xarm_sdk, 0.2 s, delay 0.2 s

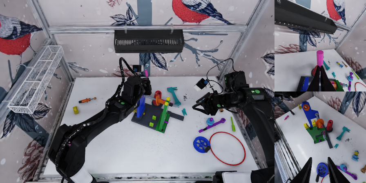R 295 -206 283, 38 57 -73, 77 -64 -10, 39. L 436 19 308, 88 -43 -21, -36 -89 29, 4. Camera -126 71 876, 65 0 -76, -1 -100 0
right.set_servo_cartesian([294.8, -205.9, 283.1, -172.2, -42.8, 45.0])
right.set_gripper_position(357)
left.set_servo_cartesian([435.9, 19.3, 308.1, 126.4, -69.1, 29.5])
left.set_gripper_position(36)

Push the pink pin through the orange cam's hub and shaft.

right.set_servo_cartesian([295.5, -205.2, 282.0, -171.9, -42.8, 45.2])
right.set_gripper_position(362)
left.set_servo_cartesian([361.2, -96.2, 351.8, 94.0, -69.7, 42.7])
left.set_gripper_position(0)
